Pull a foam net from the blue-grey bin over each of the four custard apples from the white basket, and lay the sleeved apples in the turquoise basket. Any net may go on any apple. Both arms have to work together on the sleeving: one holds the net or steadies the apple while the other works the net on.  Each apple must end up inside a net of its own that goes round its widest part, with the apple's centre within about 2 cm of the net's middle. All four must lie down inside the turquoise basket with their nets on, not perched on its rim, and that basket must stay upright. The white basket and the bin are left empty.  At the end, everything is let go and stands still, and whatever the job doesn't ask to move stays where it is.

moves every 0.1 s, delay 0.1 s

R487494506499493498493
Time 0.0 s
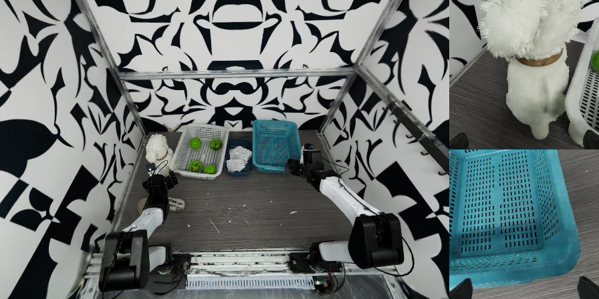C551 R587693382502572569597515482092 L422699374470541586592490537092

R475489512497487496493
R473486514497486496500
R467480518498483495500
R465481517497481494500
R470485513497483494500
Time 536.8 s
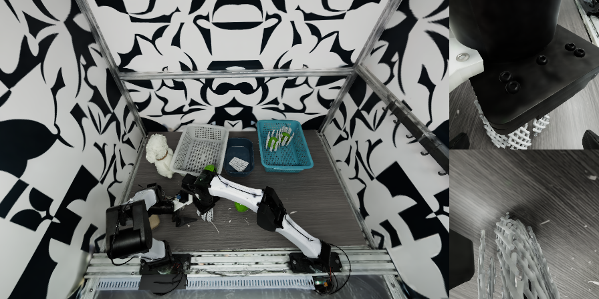C551 R480717338497600499578503563000 L469708333589545512513500401091

R508499502501501497500
R508499502
R508499502
R507498501
R505497501
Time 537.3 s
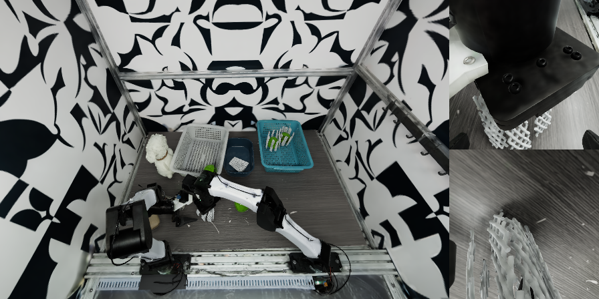C551 R481717338499600500578501562000 L469708333589545512513500401091

R504496501
R503496501
R502496500
R502496500
R501496500
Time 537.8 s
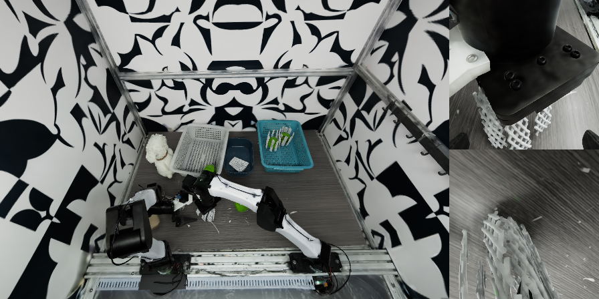C551 R482717338501600500578500562000 L469708333589545512513499401091

R500496500
R499496500
R499496500
R499496500
R498497500
R498497500
R497497501
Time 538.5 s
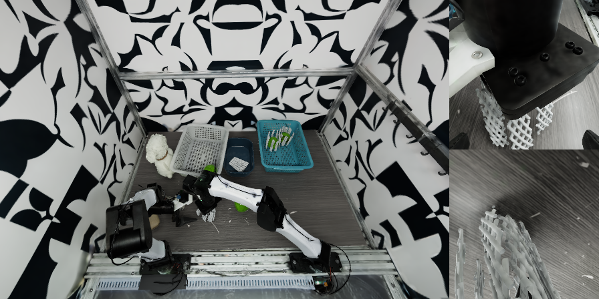C551 R483717337502600499578499562000 L469708334589545512513500401091

R497497501
R495498500499500507500
R493498500498500512500
R489498500498500517500
R482498504498500521500
R478499505498500524500
R475499505498499525500
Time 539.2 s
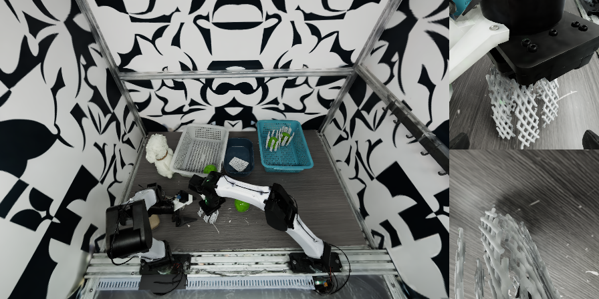C551 R485717336490599496579510560000 L469708334589545512513500401091

R475498504498498525500
R473496505499497525500
R476497505500497520500
R479497505500497514500
R482498504501497510500
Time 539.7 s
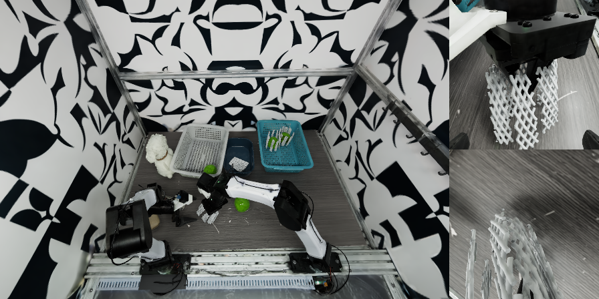C551 R482717336470595494576528559000 L469708334589545512513500401091

R486498503501497507500
R489499503501498505500
R491500502500498504500
R493500502500498503500
R495501502
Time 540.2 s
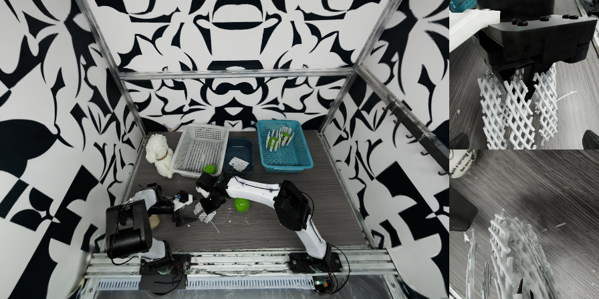C551 R479716336465594493573531560000 L469708334589545512513500401091

R497502502
R498502502
R499502501
R499503501
R499503501
R499503501
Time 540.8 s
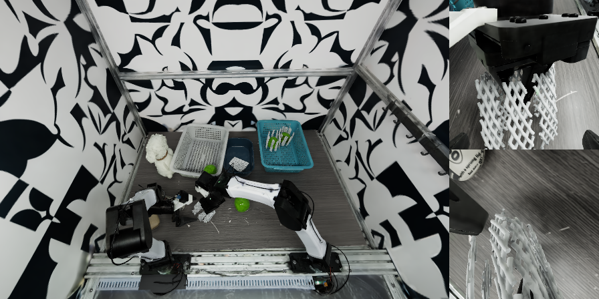C551 R479715337464593493572532561000 L469708334589545512513500401091

R500504500
R501504500
R502504500
R501502500
hold
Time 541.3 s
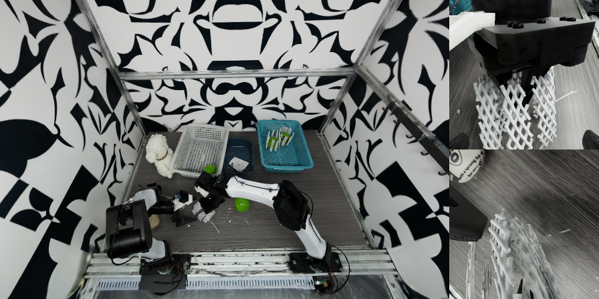C551 R478716337464593493572532561000 L469708334589545512513500401091

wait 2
R505486500499503501500
R508471500497505502500
R508470500497505502500
R514458501496507504500
R520449501496509506500
R520451500496508507500
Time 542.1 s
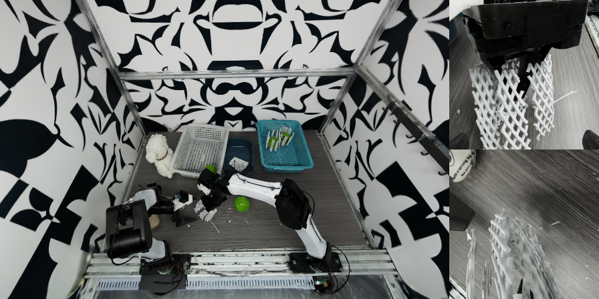C551 R482711338464593491576534555000 L469708334589545512513500401091

R528457500496509506500
R537470498494509504500
R540479496493508503500
R542478498493508503500
R541475499494508505500
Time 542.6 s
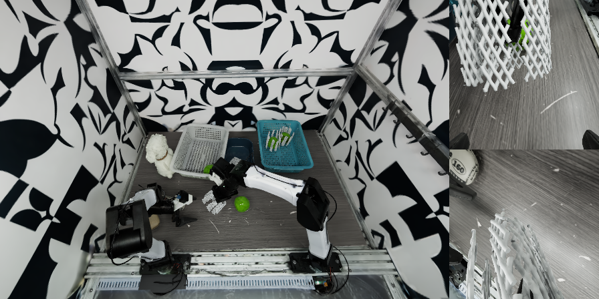C551 R496699342458590492580542543000 L469708334589545512513500401091

R541475497495508505500
R543478497494508505500
R543481497494507505500
R540484496494506505500
R541489496494506504500
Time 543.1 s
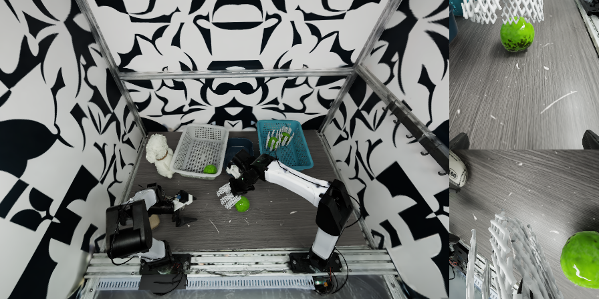C551 R511693345453588492583547531000 L469708334589545512513500401091

R542491494495505505500
R537493494495504504500
R538495494496504505500
R538496495496504505500
R534498493496503505500
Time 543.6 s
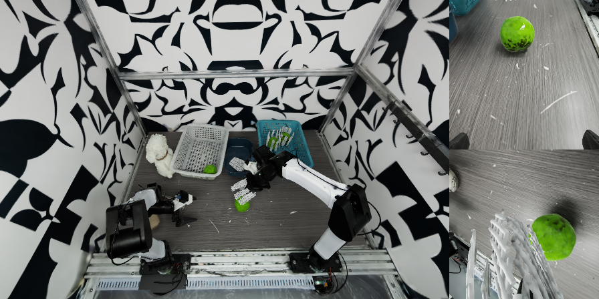C551 R527692348449585492583552519000 L469708334589545512513500401091

R534498494496503505500
R535498493496502505500
R532499492496502505500
R520497490498500504500 L514503504500500499500
R506496487499497503500 L528507507501500497500
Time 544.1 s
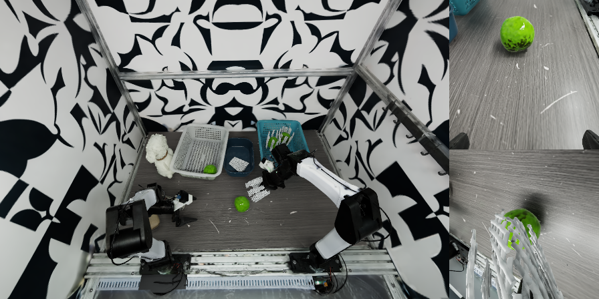C551 R541693351445583493583555509000 L469708334588545512514499401091

R499495486499496503500 L532507507501500497500
R498495487499497503500 L536506511502498495500
R498496488500498502500 L537504519503497494500
R499496489 L534503518503497494500
R499496490 L536501520504497494500
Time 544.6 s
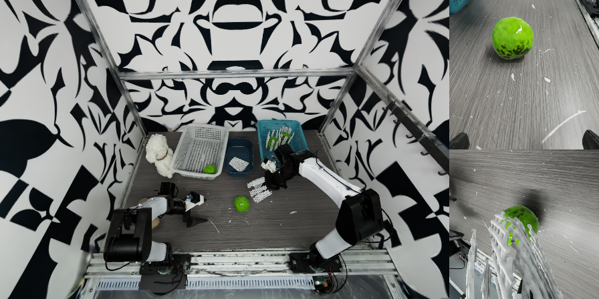C551 R541692349444582492582557510000 L484714335590543509512496401091

R498498493 L534501521504496494500
R498500496 L534503518504497495500
R499502498 L523501517505496497500
L518499517507496497500
L516498515507496498500
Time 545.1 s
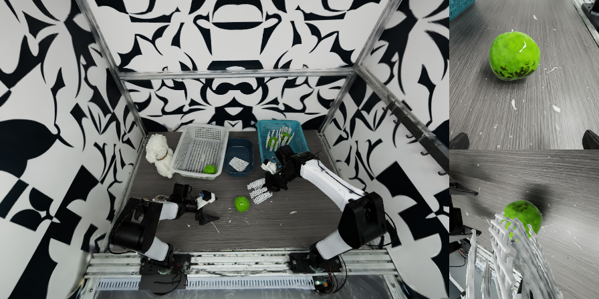C551 R541692348443582492581557511000 L494715339592538509512494401091

L517501511506497498500
L515501509505497499500
L513501508505497499500
L511500507505498499500
L511500506506498499500
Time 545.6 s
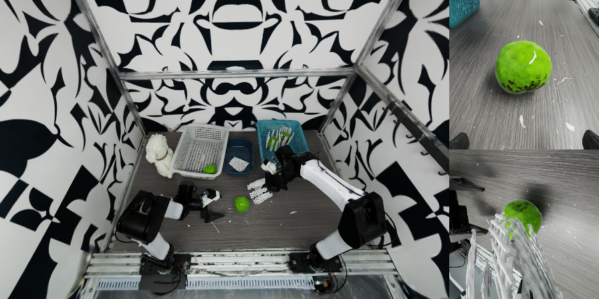C551 R541692348443582491581557511000 L500717341593536510513494401091

L510500506506498499500
L511499506506498499500
L507498506506498500500
L505498505506498500500
L503497505506498500500
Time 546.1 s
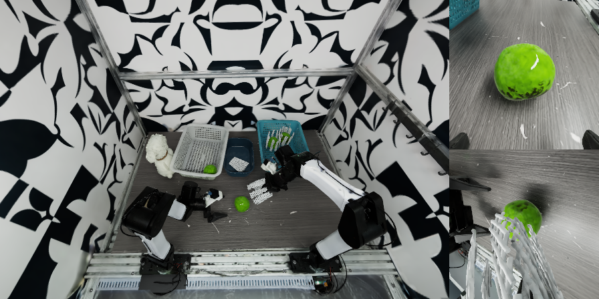C551 R541692348443582491581557511000 L502717342593536511514494401091

L503497504506499500500
L503498503505499500500
L503498503505499500500
L502498502504499500500
hold
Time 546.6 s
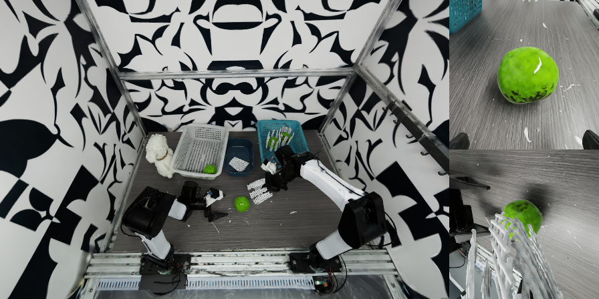C551 R541692348443582491581557511000 L503717343593535512514498401091

hold
hold
hold
hold
hold
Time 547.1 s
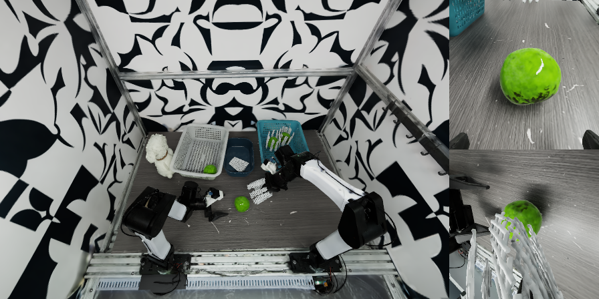C551 R541692348443582492581557511000 L503717343593535513515499401091

L514505501
L526508502
L526508504
L524503512502498499500
L522497517504497498500
L522498516504497498500
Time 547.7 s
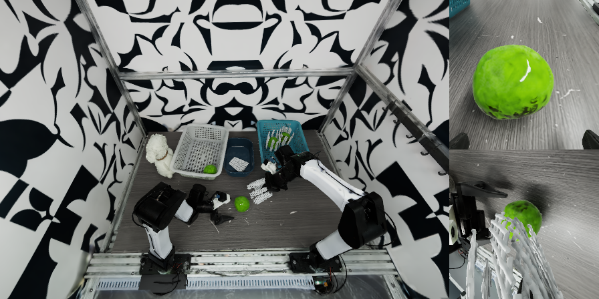C551 R541692348443582492581557511000 L512722341592537510513496401091

L517498512503498498500
L513498512503498498500
L512497512503498498500
L512498511503498499500
L512498510503498499500
